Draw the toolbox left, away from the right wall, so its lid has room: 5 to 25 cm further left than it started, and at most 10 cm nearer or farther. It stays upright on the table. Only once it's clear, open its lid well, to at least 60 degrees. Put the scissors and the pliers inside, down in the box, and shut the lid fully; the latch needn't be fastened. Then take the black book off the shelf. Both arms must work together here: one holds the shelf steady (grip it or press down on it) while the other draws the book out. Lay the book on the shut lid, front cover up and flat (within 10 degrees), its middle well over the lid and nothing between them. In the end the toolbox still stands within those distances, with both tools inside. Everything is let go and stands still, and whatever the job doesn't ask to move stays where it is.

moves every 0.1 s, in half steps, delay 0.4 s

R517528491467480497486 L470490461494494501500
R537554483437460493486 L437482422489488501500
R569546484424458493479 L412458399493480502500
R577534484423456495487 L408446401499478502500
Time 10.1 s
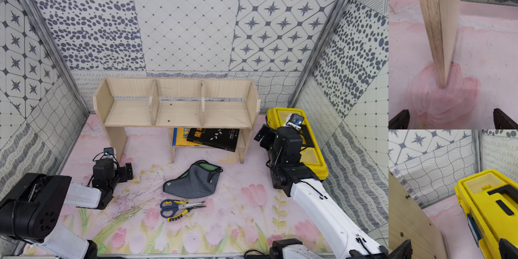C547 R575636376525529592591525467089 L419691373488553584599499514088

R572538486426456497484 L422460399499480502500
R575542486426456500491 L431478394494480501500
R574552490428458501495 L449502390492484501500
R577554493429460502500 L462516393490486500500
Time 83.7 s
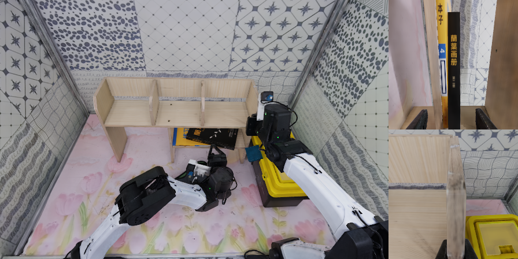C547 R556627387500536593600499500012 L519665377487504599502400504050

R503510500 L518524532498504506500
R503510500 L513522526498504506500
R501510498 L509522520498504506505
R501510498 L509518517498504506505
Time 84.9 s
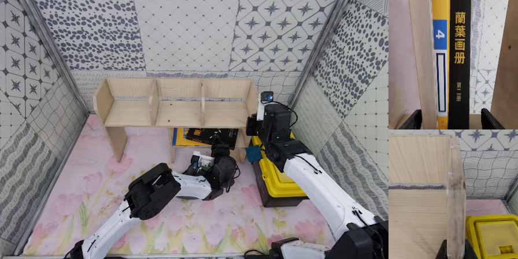C547 R556627387500536593600499500012 L523667389486503599500400503062

R501510498 L506514502
R501510498 L503514502
R503510500 L503512502
R503510500 L502508501
R501510498
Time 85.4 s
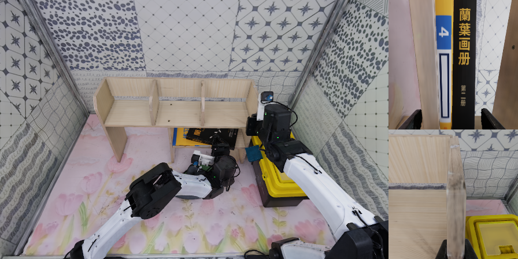C547 R556627387500535594600499500012 L523667390486503599500400503062

R501510498
R503510500
R501510498
R501510498
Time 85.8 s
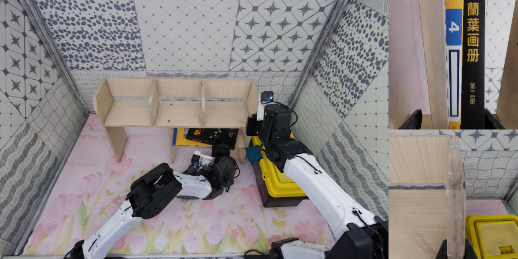C547 R556627387500535594600499500012 L524669390487503599502400504062

R501510498
R503510500
R501510498
R501510498 L498514499498498499495
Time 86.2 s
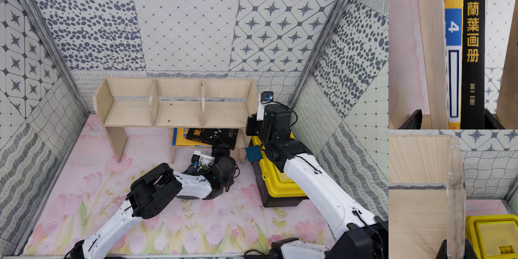C547 R556627387500535594600499500012 L524669390488503599502400503062

R501510498 L497528500500498497495
R501510498 L496538499501496496492
R501510498 L494544498499496494494
R501510498 L482550483498494499494
R501510498 L472556470495494503500
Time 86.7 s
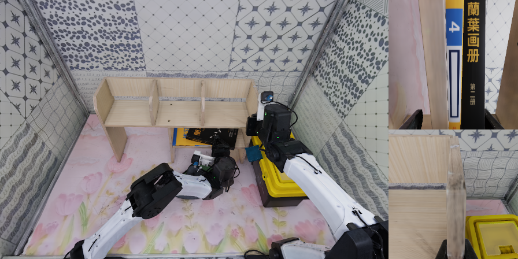C547 R556627387500535594600499500012 L524669390488503599502400503059

R501510498 L458558446492494507500
R503510500 L444558432488492511500
R503510500 L440564419486492517500
R501510498 L442568413484492520500
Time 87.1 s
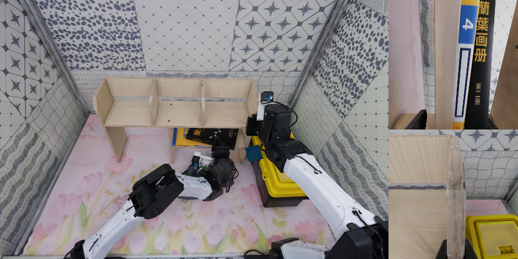C547 R556627387500535594600499500012 L524669390488499599494400498051

R501510498 L457568432484490520500
R501510498 L469566452484488520500
R501510498 L478562473485488519500
R503510500 L487540484484490523500
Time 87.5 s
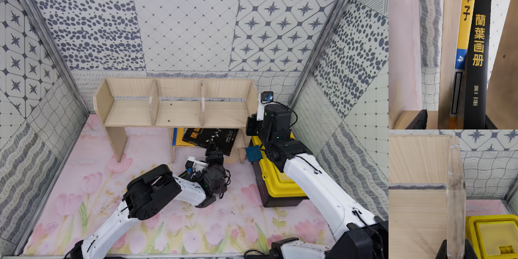C547 R556627387500535594600499500012 L518669383491498600492400497050

R501510498 L493520492480492528500
R501510498 L497492498484492523500
R501510498 L502464504488492518500
R501510498 L503470502492494514500
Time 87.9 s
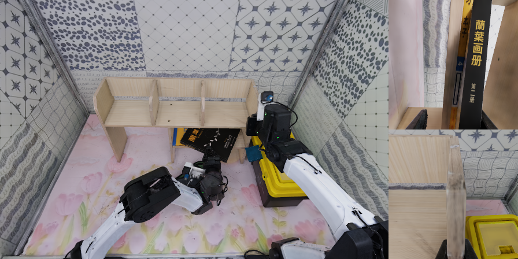C547 R556627387500535594600499500012 L516669378490498600492400497050

R501508498 L501474498495496506500
R500510500 L498474496
R501510498 L498474496
R503510500 L498474496
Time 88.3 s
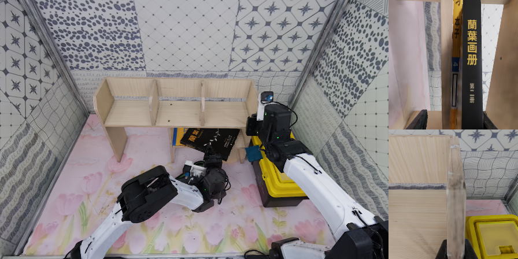C547 R556627387500535594600499500012 L516669379487502599500400502050

R503510500 L498474496
R500510500 L498474496
R500508500 L500476497
R501508498 L500482497
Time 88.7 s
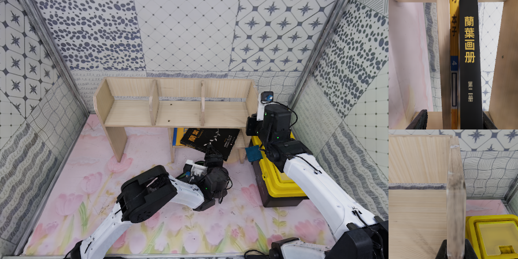C547 R556627387500535594600499500012 L516669379486504599502400504050

R501508498 L502492497
R501508498 L502498497
R500508500 L502498497
R501510498
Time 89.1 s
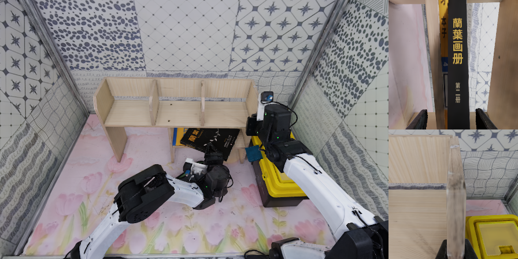C547 R556627387500535594600499500012 L516666379486504599503400505050

R501510498
R501508498
R501508498 L502498497503518500500
R501508498 L503498492507536501500
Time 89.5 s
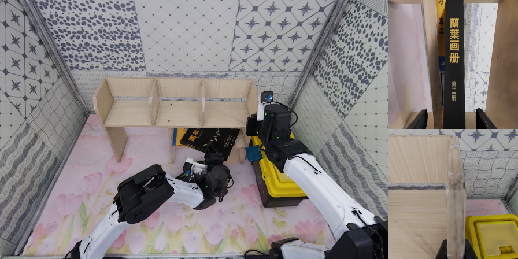C547 R556627387500535594600499500012 L516666379486504599502400504050

R501508498 L503498492507534501500
R501508498 L506496499506524499500
R500508500 L509492505506514499460
R500508500 L503496505503508502460
R501508498 L499500504502506504469
R503508500 L496508505499504504484
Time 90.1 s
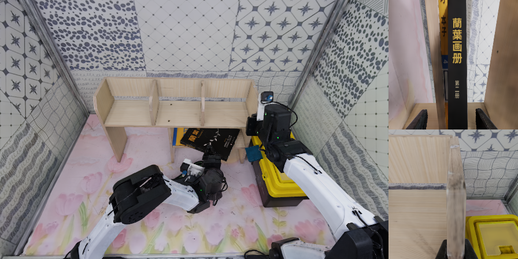C547 R556627387500535594600499500012 L516666377497503600502400503050

R501508498 L498508503499504504484
R501508498 L499506504499504504484
R501508498 L501478498505502504490
R500508500 L502450494508502503490
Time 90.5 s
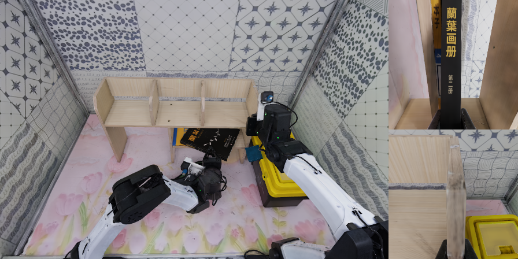C547 R556627387500535594600499500012 L517665377500501600500400501016

R500508500 L496432473510506500490
R500508500 L489420456512510494490
R500508500 L479416430510516487490
R501508498 L481414408511522480490
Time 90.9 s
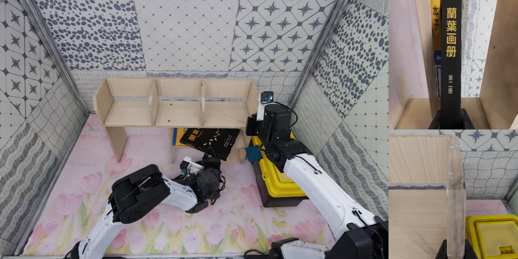C547 R556627387500535594600499500012 L517664377502501600502400501016

R500508500 L483418384510532475490
R500508500 L486420374510538472490
R501508498 L485428371508540471490
R501508498 L487430372507542469490
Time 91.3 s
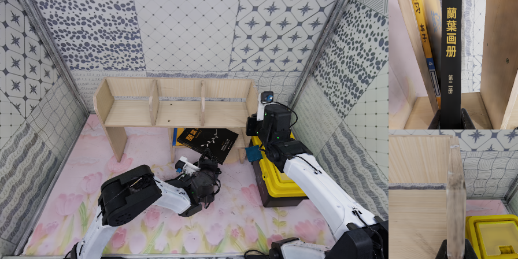C547 R556627387500535594600499500012 L513662371507502600512401501016

R500508500 L484430375503540467490
R500508500 L482430375502540466490
R500508500 L489434417503524464490
R500508500 L498444460502512468490
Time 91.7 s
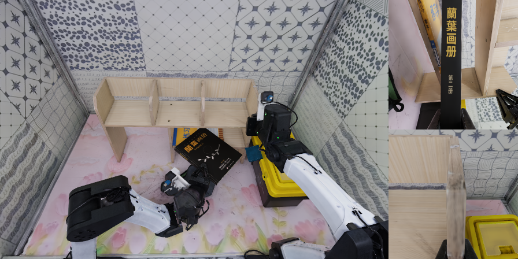C547 R556627387500535594600499500012 L509659350528505596516401501016

R500508500 L503454492502500471490
R501508498 L502456501501498473490
R500508500 L499456502501496473490
R500508500 L499456502501496473490
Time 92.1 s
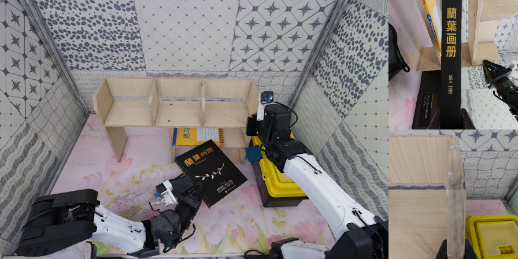C547 R556627387500535594600499500012 L506655332548505588513401498016

R500508500 L499456502501496473490
R500508500 L498458503502496476490
R500508500 L499462504502496478490
R501508498 L500468503502496484490
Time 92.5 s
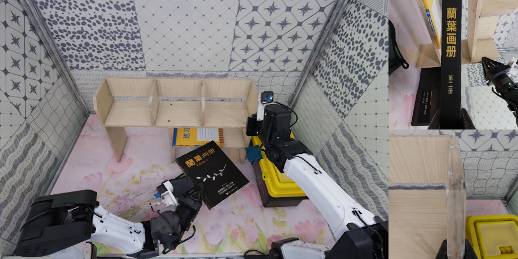C547 R556627387500535594600499500012 L507655331549504587512401498016

R500508500 L500476503502498488490
R500508500 L502486501502500494490
R501508498 L501496498
R500508500
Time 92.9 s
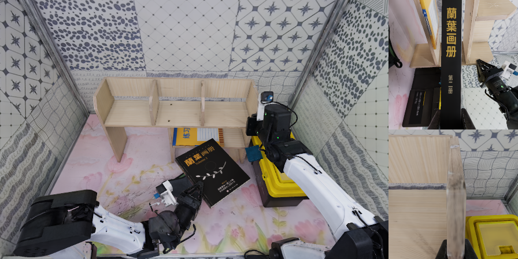C547 R556627387500535594600499500012 L506652332548501588505400498016

R500508500 L503506500
R500508500 L503506500
R500508500 L503506500
R501508498 L503506500
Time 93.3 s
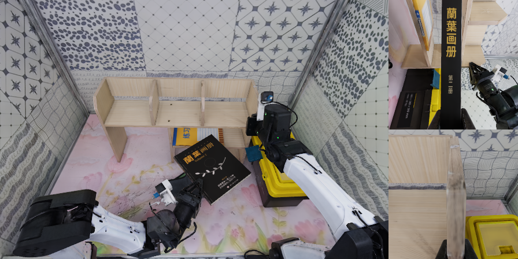C547 R556627387500535594600499500012 L506649332546498589499400498016

R501508498 L503506500
R500508500 L503506500
R500508500 L503506500
R501508498 L504506498
R501508498 L502504497
R500508500 L501506498
R500508500 L501504498
R500508500497500500534 L554494484499522502490
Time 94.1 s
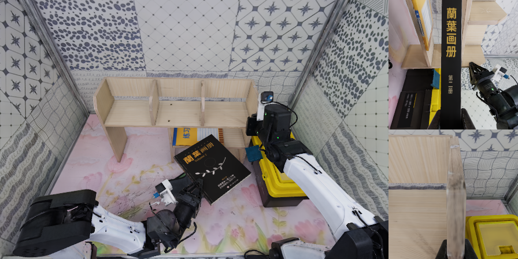C547 R556627387500535594600499500012 L506649332547497588500400497016

R501508498497500500534 L607484468499544504490
R502500466491500498525 L648470462500558500490
R495484429490498497500 L660468459500566500490
R499454405492498497500 L652482476499562502490
R500428395 L645492495498558503490
R499406405506496499500 L638504529498552503490
R498390419512496502500 L630512552495548503490
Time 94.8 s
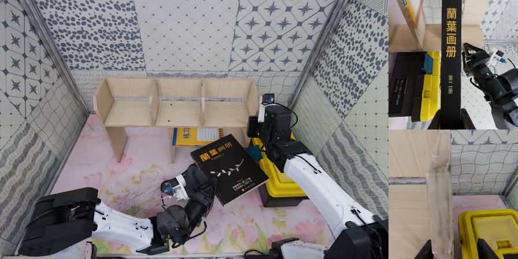C547 R558631385503540592600499498044 L521644330561496579498400496016

R495412445512496502500 L629506569497540500490
R495444465507496501500 L627496578498536496490
R494474482 L605490561501528493490
R490482490 L578492540499522492490
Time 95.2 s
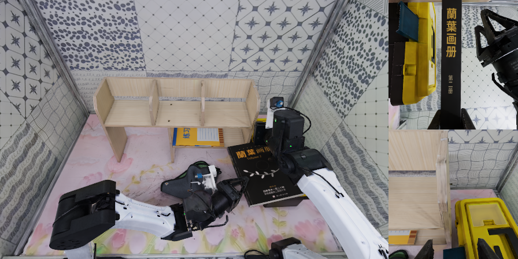C547 R559622371503540591600499498044 L544642331581497559498400496016

R491474493506496499500 L552512518497514498490
R489470494507496501500 L540528514496510499490
R491470495507496501500 L529566508493506509490
R495476496507498501500 L520596511489502517490
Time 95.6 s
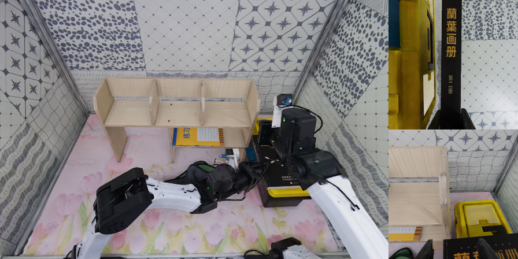C547 R560616367503539592600499497044 L563644346588498547499400497016

R500488497 L509602507488500521490
R500494497 L502618504486498527490
R500496497 L499616502485498529534
L499614502485498529534
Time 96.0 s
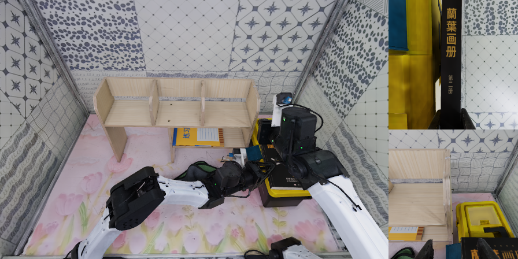C547 R559614366501538593600499499044 L569651347591501541502400499016

L499610502486498527527
L496628499484498533500
L467632489483498535500
L437634476481498536500
